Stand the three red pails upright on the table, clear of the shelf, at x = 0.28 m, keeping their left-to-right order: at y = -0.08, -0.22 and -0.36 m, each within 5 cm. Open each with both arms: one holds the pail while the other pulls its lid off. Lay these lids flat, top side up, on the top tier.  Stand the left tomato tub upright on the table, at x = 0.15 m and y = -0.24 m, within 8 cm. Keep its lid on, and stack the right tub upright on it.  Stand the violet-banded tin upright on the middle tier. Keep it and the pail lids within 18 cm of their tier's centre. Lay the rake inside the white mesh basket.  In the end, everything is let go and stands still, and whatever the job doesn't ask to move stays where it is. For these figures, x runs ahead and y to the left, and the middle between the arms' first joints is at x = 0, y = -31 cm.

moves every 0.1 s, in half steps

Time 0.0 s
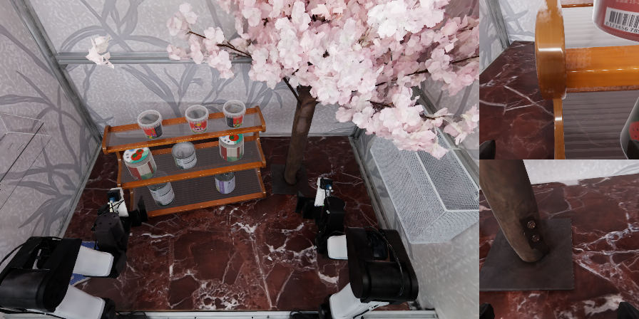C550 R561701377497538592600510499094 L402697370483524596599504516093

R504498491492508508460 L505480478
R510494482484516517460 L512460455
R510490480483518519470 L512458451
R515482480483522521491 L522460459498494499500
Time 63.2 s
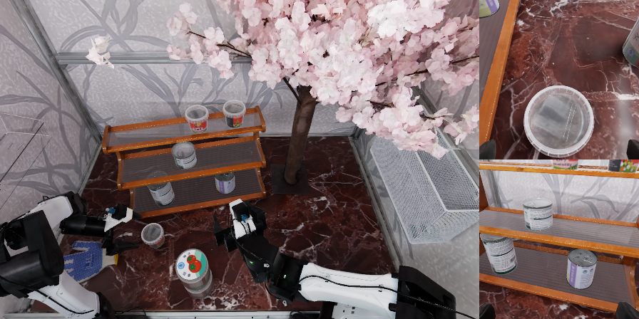C550 R491664342459513590591498542092 L419698341583555513516500401093

R511540561493498501500
R506530544495498502500
R493528538499498508500
R487528542502502512500
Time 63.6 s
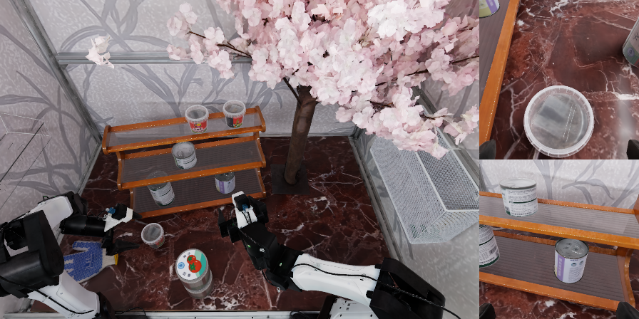C550 R494672350462519591592496539092 L419698341583555513516500401093

R484540554502508512500
R490522544503508512500
R486506544507510518500
R480498552510512522500
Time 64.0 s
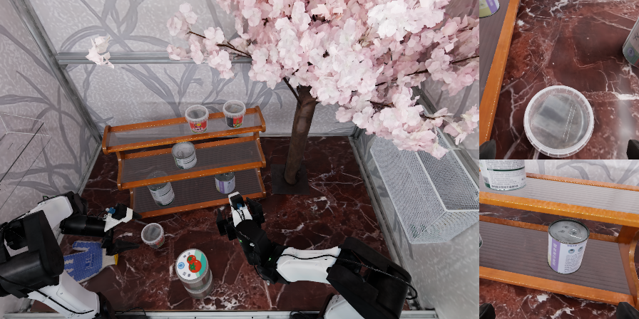C550 R492685357468524592593493535092 L419698341583555513516500401093

R481508561509516521500
R489504552507514518500
R492494544509514519500
R492486540511514520500
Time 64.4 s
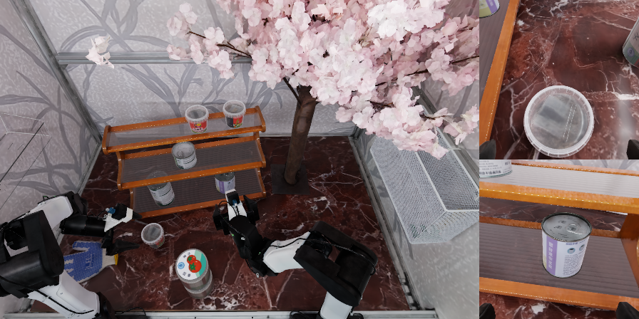C550 R490692364473524593595494529092 L419698341583555513516500401093

R492490540510514517500
R496494535509512515500
R498490530507510514500
R500486526507510514500
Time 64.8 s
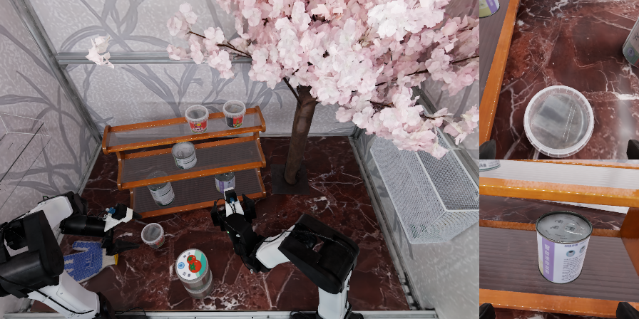C550 R489695368477523594597495525092 L419698341583555513516500401093

R499484523507508514500
R497486523507508514500
R500490522505508513500
R498492521505508513500
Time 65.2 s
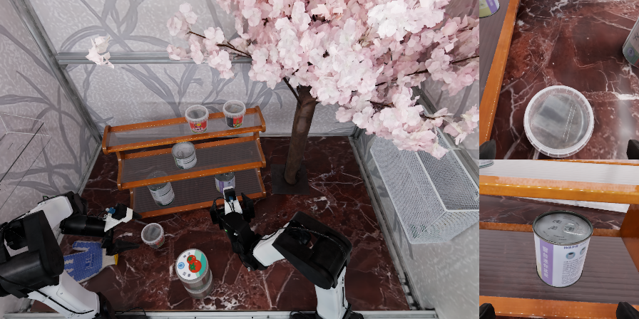C550 R488697370479523595597495523092 L419698341583555513516500401093

R499486517506506511500
R500482515506504511500
R502480512506504511500
R502478512506504511500
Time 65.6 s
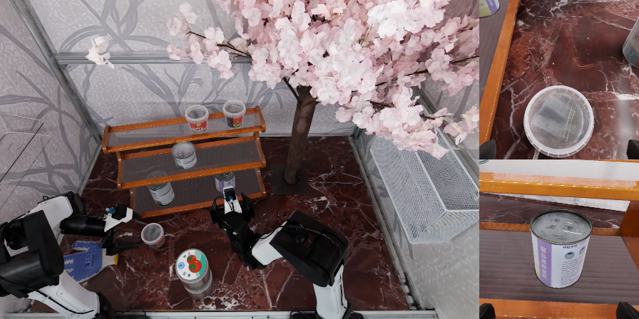C550 R488698371480523595598496522092 L419698341583555513516500401093

R501478509506504511500
R501478509506504511500
R501482507504502510500
R500488504504502506500
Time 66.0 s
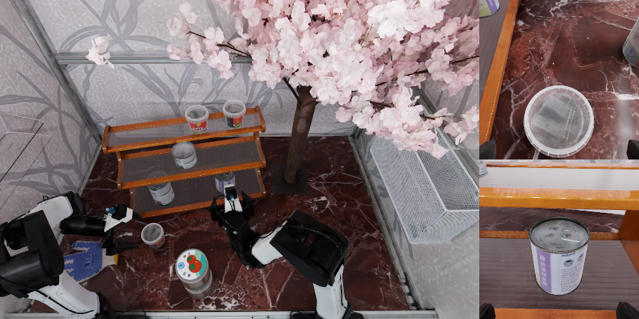C550 R488696372480520596598499520092 L419698341583555513516500401093

R501494503
hold
hold
hold
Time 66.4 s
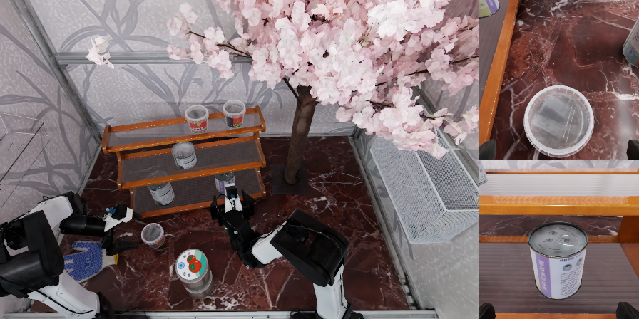C550 R488695373480519596598500520092 L419698341583555513516500401093

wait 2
R497512529510500502500
R494518556520500504500
R495518554521498502500
R492502555523496503500
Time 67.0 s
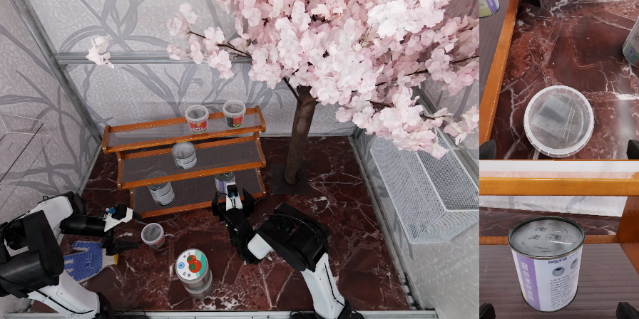C550 R489701380484514598599499516092 L419698341583555513516500401093

R482476558526492506500
R474470567523492507500
R478482567518492503500
R479490556512492498500
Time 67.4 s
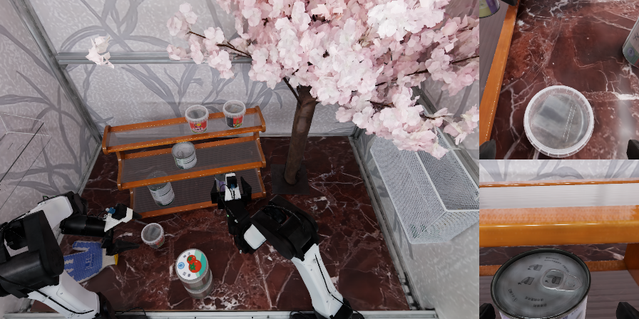C550 R487698392484503599599502516092 L419698341583555513516500401093

R479496545508492497500
R481502535506492496500
R485506520502494494500
R490510509500494494500
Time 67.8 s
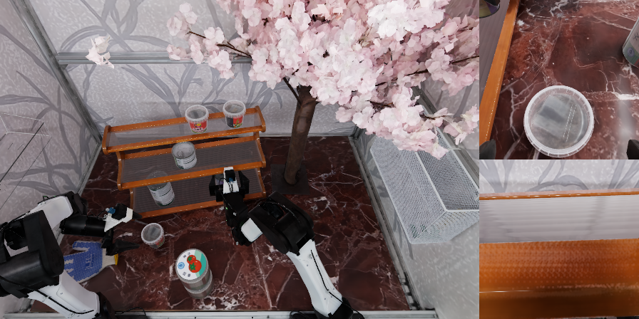C550 R486698398483499599599503517092 L419698341583555513516500401093

R492508499500494494500
R492506499500494496500
R492506499500494496495
R492506499500494496495
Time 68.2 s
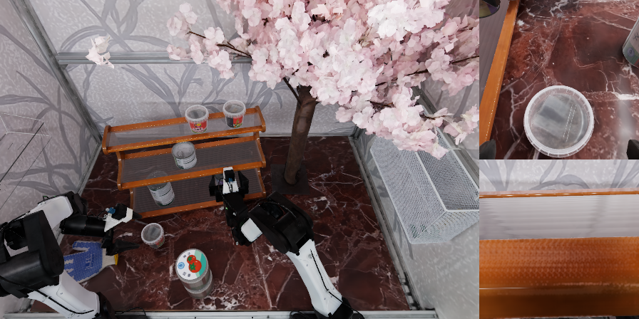C550 R485698398482499598598502518091 L419698341583555513516500401093

R494506500500496496490
R496504498499496497490
R498500499499498497490
R500500500500500500490
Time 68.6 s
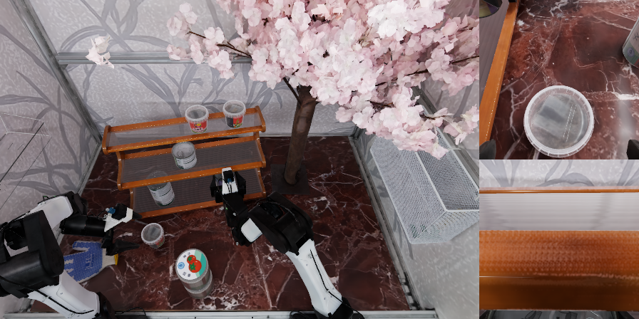C550 R484699397480500598598500520078 L419698341583555513516500401093

R502500501500500500490
R504500502500502500490
R504500502500502500495
R504500502500502500495
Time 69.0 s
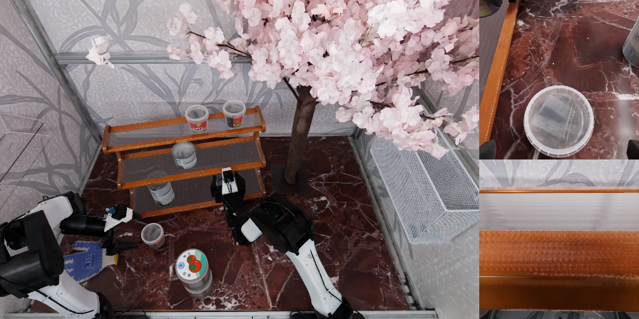C550 R484699397479500598598500521075 L419698341583555513516500401093

R504476500500502500495
R504454500500502500505
R504454500
R503456499
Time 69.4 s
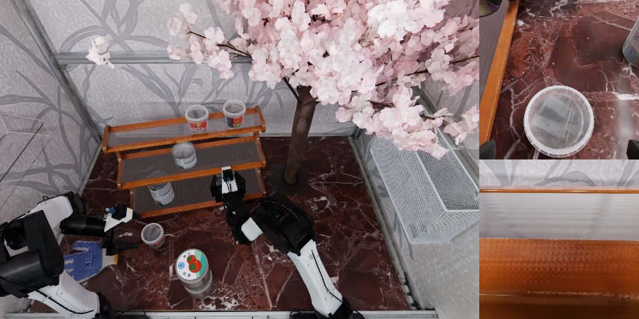C550 R484698398480502598598499520075 L419698341583555513516500401093

R501458498
R501460498
R502458496505500504500
R501458498505500504500
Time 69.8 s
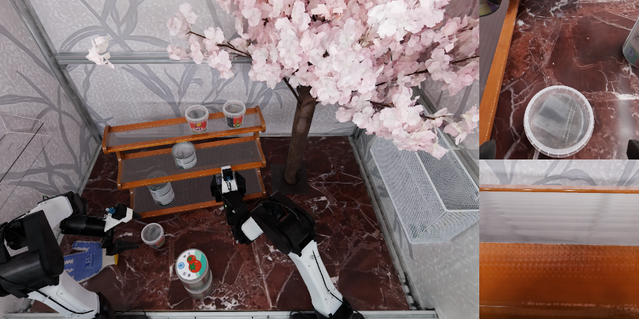C550 R484698398480503598598498520075 L419698341583555513516500401093

R501460498507500505500
R501470498505500504500
R501486498
hold
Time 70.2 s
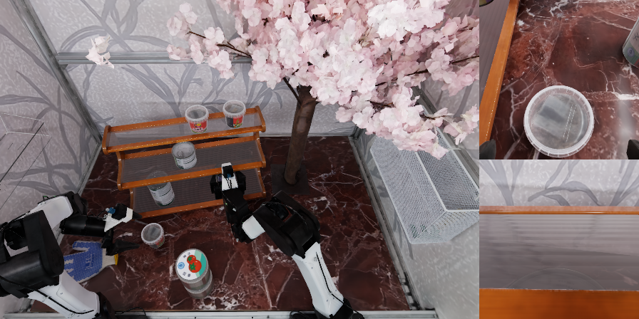C550 R484693398480501598598500520075 L419698341583555513516500401093

hold
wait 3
R502498490
R506496481
R511492468501498503500
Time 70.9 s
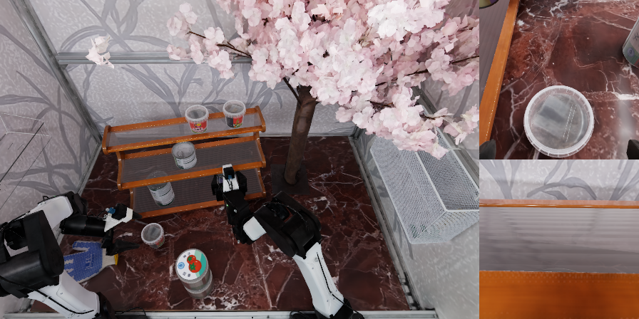C550 R486694396480503598598498520075 L419698341583555513516500401093

R516482461
R515474454505496504500
R511470448506494507500
R511472444506492507500
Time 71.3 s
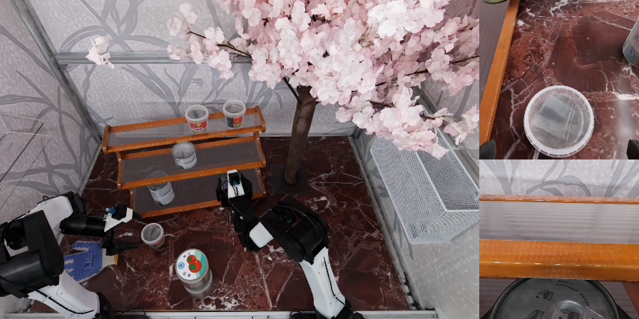C550 R490693389479504598598498521075 L419698341583555513516500401093

R511476442506490507500
R513482438506490507500
R512484436506488507500
R510476435506488507500
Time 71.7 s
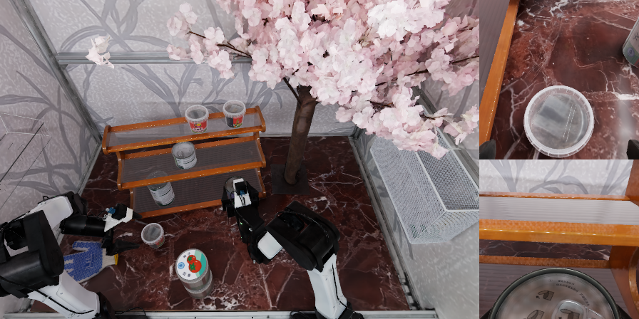C550 R495692379476504597597498524075 L419698341583555513516500401093

R508464434506488507500
R502426455508492508500
R495396476508496508500
R490382494505502504500
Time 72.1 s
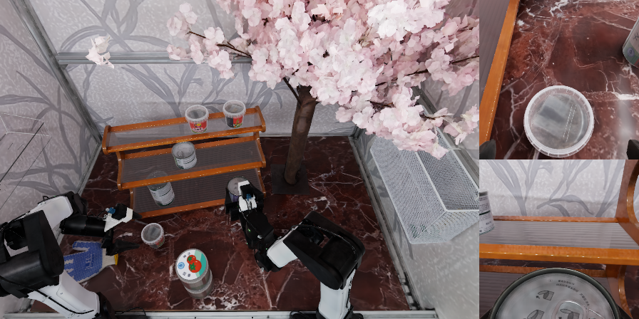C550 R497682372473499596596500527075 L419698341583555513516500401093

R490394498496504498500
R485414509492506492500
R485432515488506488500
R477472538486504487500
